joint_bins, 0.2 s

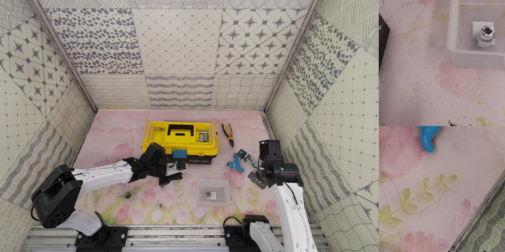R joints -2 50 58 -72 11 -50, 186 -344 196, 42 -20 -89, 60 -68 44, 54. L joints -44 87 47 -10 26 37, 220 -10 98, 10 -73 -67, -99 -4 -10, 16. Camera -140 -52 873, 65 -1 -76, 0 -100 0

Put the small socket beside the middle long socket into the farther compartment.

128 128 128 128 128 128 148 131 114 151 86 102 140 0
